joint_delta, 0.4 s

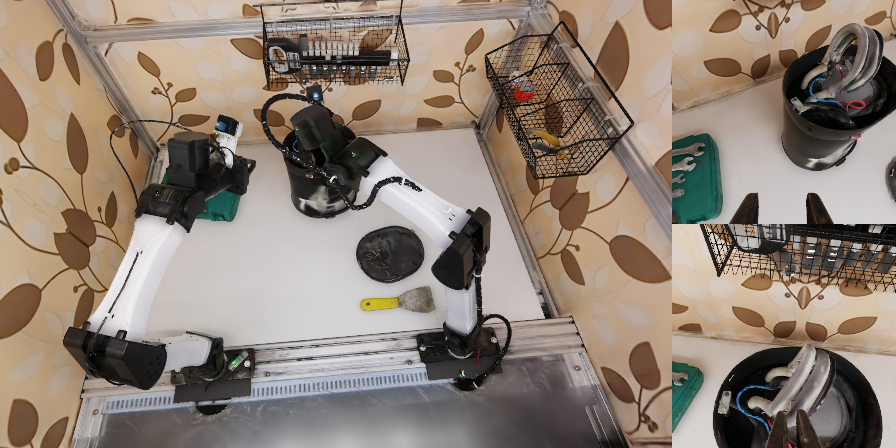R joints 46 109 115 -38 35 19, 429 6 349, 90 11 -43, 13 -99 0, 6. L joints -19 73 81 -41 8 4, 357 168 337, 76 -38 -53, -44 -90 1, 27. Camera -190 -1 956, 52 -2 -86, -8 -100 -2

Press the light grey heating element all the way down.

L500497504486486502500
